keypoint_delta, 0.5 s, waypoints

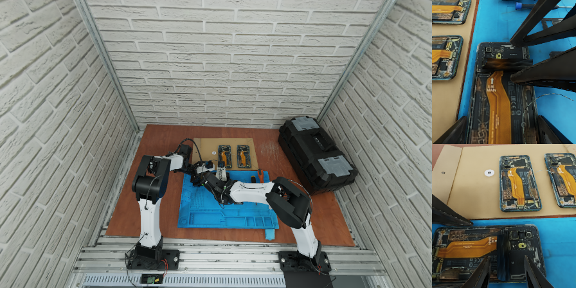R 39 846 475, 3 64 77, 100 -2 -3, 40. L -28 874 498, 75 66 1, 0 1 -100, 77. Camera 894, 1 77 64, 100 -2 0

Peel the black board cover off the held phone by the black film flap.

R505506509493499500502500501 L500503498500500539500503457
